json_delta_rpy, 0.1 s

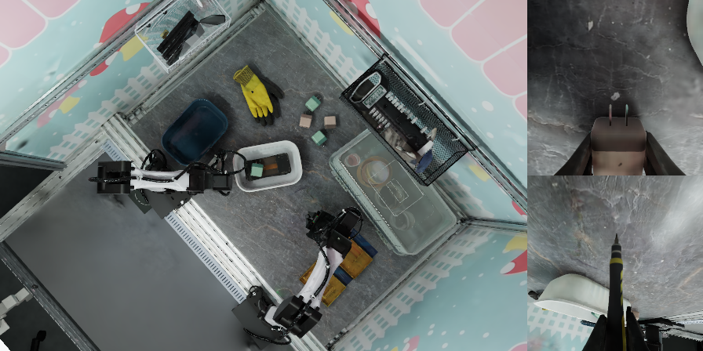R 334 -113 102, -5 50 -86, -92 -36 -16, 16. L 154 220 25, 21 7 -98, 40 -92 2, 41. Camera 247 42 1517, 3 4 -100, 78 -62 0

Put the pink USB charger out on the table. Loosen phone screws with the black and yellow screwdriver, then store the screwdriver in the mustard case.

{"right": {"position": {"x": 1.7, "y": 0.0, "z": 1.4}, "rotation": {"roll": 2.2, "pitch": 2.7, "yaw": -2.7}, "grip": 0.14}, "left": {"position": {"x": 0.3, "y": 0.0, "z": -0.1}, "grip": 0.39}}
